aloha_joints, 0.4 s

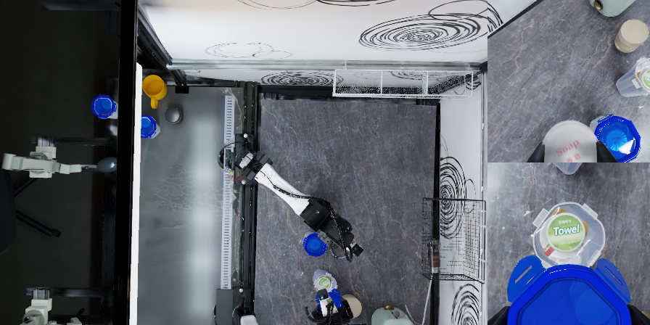R joints 7 99 97 -83 -19 -107, 321 -212 204, 4 34 -94, 91 38 17, 85. L joints -38 98 111 -65 -2 2, 342 41 310, 49 -36 -79, -63 -78 -4, 40. Camera 23 256 2016, -1 2 -100, 100 2 -1
[-0.665, 1.706, 1.931, -1.131, -0.042, 0.033, 0.42, 0.114, 1.731, 1.693, -1.453, -0.337, -1.875, 0.90]

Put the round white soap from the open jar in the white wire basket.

[-0.571, 1.577, 1.897, -1.194, -0.073, 0.000, 0.35, 0.158, 1.727, 1.670, -1.382, -0.359, -1.888, 0.84]
